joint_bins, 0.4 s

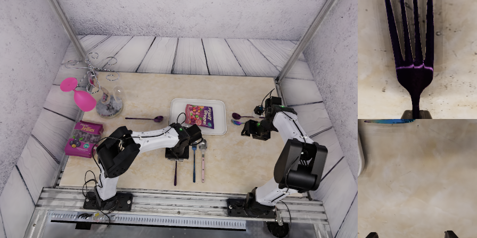R joints -10 95 66 -56 -15 -2, 312 -314 91, 13 23 -96, -11 -96 -25, 55. L joints -55 113 77 -56 0 -55, 203 23 32, -2 4 -100, 1 -100 -4, 5. Camera -114 -2 927, 51 2 -86, 5 -100 0

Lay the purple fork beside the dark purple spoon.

128 128 128 128 128 128 148 154 129 142 116 128 202 0
